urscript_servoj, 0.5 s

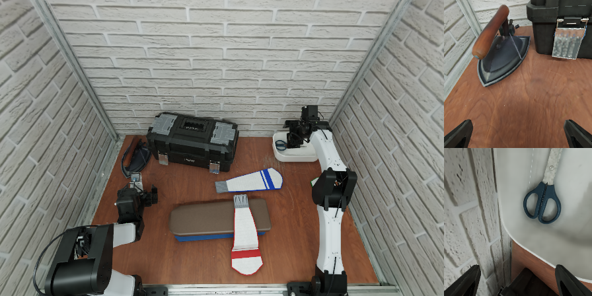R joints -4 144 143 -53 -14 84, 622 -309 130, 57 21 -79, -80 -4 -59, 82. L joints 5 90 22 42 -7 7, 381 359 76, 88 20 -43, 14 -98 -16, 93. Camera -44 44 864, 63 -4 -78, -3 -100 2
servoj([-0.0654, 2.5193, 2.5007, -0.9273, -0.2497, 1.4651]) # right
rq_move(32) # right
servoj([0.0936, 1.5779, 0.3892, 0.7372, -0.1175, 0.1286]) # left
rq_move(2) # left

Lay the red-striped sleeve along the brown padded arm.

servoj([0.1009, 2.3236, 2.3421, -1.2293, -0.1450, 1.0890]) # right
rq_move(31) # right
